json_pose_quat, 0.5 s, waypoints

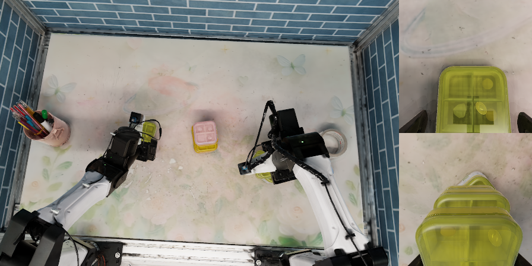R 288 -240 115, -2 -1 -100, 96 28 -2, 70. L 367 174 30, 60 -12 -79, -20 -98 0, 88. Camera 174 -27 948, 23 1 -97, 5 -100 0
{"right": {"position": [0.288, -0.240, 0.115], "rotation": [0.004, -0.599, -0.801, 0.010], "gripper": 0.070}, "left": {"position": [0.367, 0.174, 0.030], "rotation": [0.030, 0.941, -0.095, 0.324], "gripper": 0.088}}

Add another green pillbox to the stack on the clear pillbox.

{"right": {"position": [0.292, -0.237, 0.108], "rotation": [0.000, -0.600, -0.800, 0.005], "gripper": 0.067}, "left": {"position": [0.367, 0.172, 0.014], "rotation": [0.034, 0.938, -0.099, 0.330], "gripper": 0.077}}
